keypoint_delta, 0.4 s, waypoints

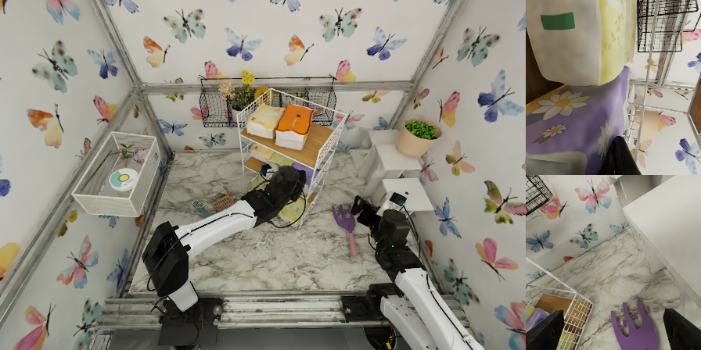R 373 682 418, 10 32 94, 88 41 -24, 89. L 129 582 478, 53 32 79, 19 -95 26, 0. Camera 878, -1 77 63, 100 1 0

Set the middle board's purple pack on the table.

L499523501497519494495518492
